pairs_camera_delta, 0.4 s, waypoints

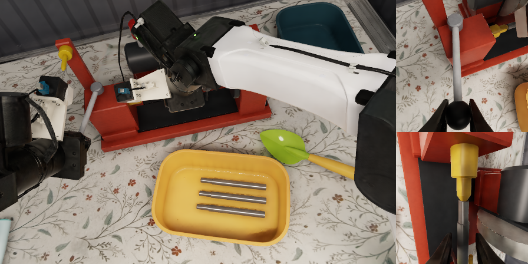R -47 -87 635, -22 4 98, -21 -98 -1, 32. L -212 19 552, 13 -20 97, 99 11 -11, 28. Camera 625, -8 -47 -88

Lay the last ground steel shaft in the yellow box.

R: position x=+0 y=+0 z=+0 rotation rx=-0.1 ry=+0.2 rz=+0.3 grip=-32 | L: position x=-4 y=+2 z=+0 rotation rx=-0.4 ry=+0.1 rz=-3.1 grip=-7
